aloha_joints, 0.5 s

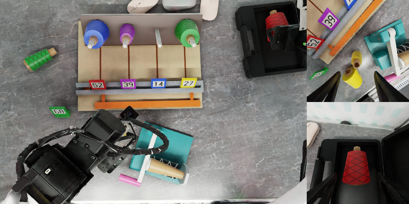R joints -17 132 105 -29 -15 -20, 564 -430 69, 60 9 -79, 14 -99 0, 91. L joints -42 89 71 -57 1 5, 242 84 130, 18 -18 -97, -71 -71 0, 74. Camera 278 -4 719, 10 -3 -99, 0 -100 3
[-0.737, 1.552, 1.238, -0.997, 0.026, 0.081, 0.81, -0.305, 2.300, 1.838, -0.501, -0.265, -0.348, 0.99]

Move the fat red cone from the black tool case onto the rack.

[-0.737, 1.552, 1.238, -0.997, 0.026, 0.081, 0.82, -0.283, 2.416, 1.916, -0.451, -0.262, -0.339, 1.00]
